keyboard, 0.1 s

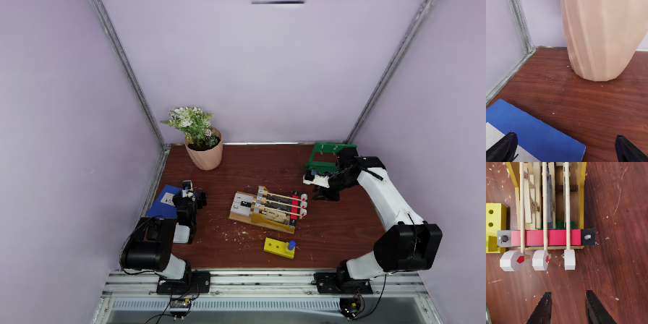R 286 692 407, -48 87 12, 25 1 97, 30. L -257 789 482, -18 28 94, 98 8 17, 86. Camera 884, -1 77 64, 100 1 0

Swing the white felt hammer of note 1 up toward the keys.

R> a1 f1 w1 x1
